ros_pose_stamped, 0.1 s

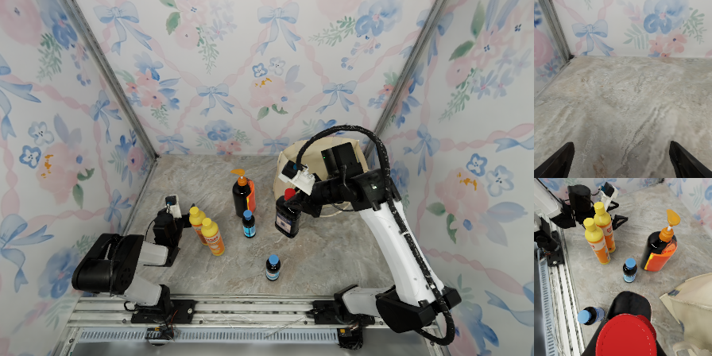R 223 -109 364, 26 69 -68, 93 -36 -2, 25. L 362 311 93, 95 10 -29, 10 -100 -2, 92. Camera -126 -41 889, 63 0 -78, 0 -100 1
right_pose: {position: {x: 0.2234, y: -0.1092, z: 0.3638}, orientation: {x: -0.757, y: -0.515, z: -0.328, w: 0.234}}
right_gripper: {position: 0.0252}
left_pose: {position: {x: 0.3623, y: 0.3108, z: 0.0934}, orientation: {x: -0.801, y: -0.034, z: -0.597, w: 0.036}}
left_gripper: {position: 0.0922}

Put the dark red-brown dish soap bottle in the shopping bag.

right_pose: {position: {x: 0.2432, y: -0.1465, z: 0.3930}, orientation: {x: -0.821, y: -0.407, z: -0.365, w: 0.163}}
right_gripper: {position: 0.0000}
left_pose: {position: {x: 0.3624, y: 0.3108, z: 0.0936}, orientation: {x: -0.801, y: -0.034, z: -0.597, w: 0.036}}
